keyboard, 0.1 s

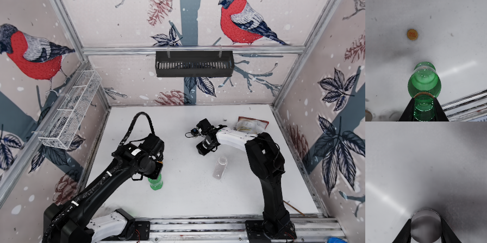R 109 873 517, -18 96 20, 76 1 65, 39. L -131 729 327, 8 97 23, 93 2 -37, 25. Camera 888, 0 77 64, 100 0 0

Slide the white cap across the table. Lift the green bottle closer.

R> x6 L> x7
